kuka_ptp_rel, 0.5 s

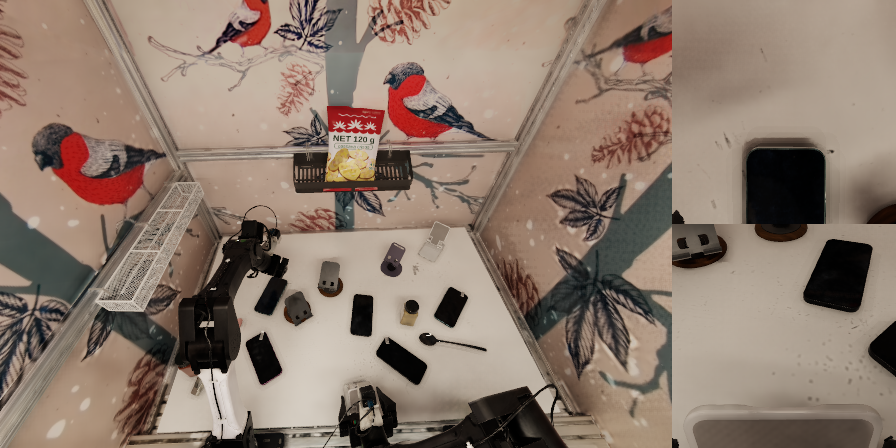R joints 101 104 55 -42 63 92, 93 4 89, 87 17 -46, 18 -98 -2, 92. L joints 0 117 98 -46 9 18, 488 278 120, 40 -15 -90, -34 -94 0, 92. Camera -59 63 893, 69 -1 -72, -3 -100 -1

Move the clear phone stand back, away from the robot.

R: PTP_REL {A1 0.00, A2 0.00, A3 -0.09, A4 0.32, A5 0.13, A6 -0.05}
R: GRIP(52.4)
L: GRIP(92.9)
